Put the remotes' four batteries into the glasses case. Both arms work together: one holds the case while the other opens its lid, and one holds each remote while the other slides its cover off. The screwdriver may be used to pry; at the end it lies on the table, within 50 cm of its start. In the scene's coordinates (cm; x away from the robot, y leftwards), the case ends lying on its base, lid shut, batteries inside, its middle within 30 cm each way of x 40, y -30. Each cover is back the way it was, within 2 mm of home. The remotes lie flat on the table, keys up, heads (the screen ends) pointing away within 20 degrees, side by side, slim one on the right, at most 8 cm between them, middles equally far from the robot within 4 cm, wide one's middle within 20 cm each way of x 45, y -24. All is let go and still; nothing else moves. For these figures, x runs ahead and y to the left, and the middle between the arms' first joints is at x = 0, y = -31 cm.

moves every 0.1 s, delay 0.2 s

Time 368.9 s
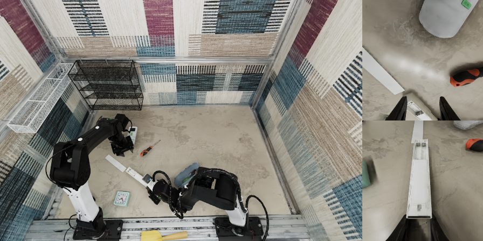C550 R452719322430556545554499584028 L419702359508600498585495553043

L462494494500480505500
L469494494500484505500
L467495493500483505500
L471495494500484505500
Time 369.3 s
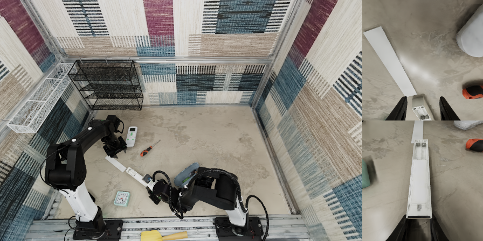C550 R452719322430556545554499584028 L410703359506600498575497566043

L471495493500484504500
L476494494500488504500
L482498495500491504500
L489501496500494504500
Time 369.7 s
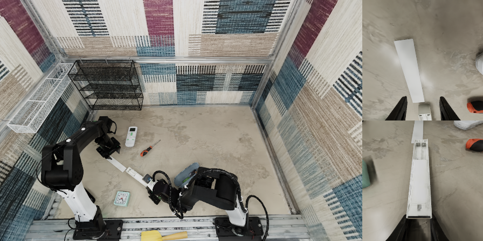C550 R452719322430556545554499584028 L403703358505600498564499577043

L490504495500495504500
L489504496500496504500
L489504496500496504500
L489504497500496503500
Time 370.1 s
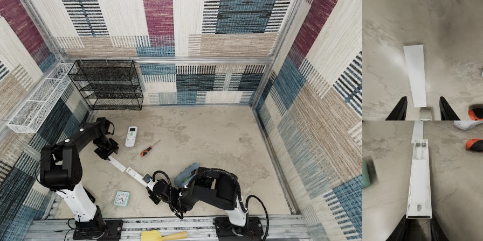C550 R452719322430556545554499584028 L402706357504600498561499579043

L490505497500496503500
L490505496499497503500
L492503497499498503500
L493501496499498503500
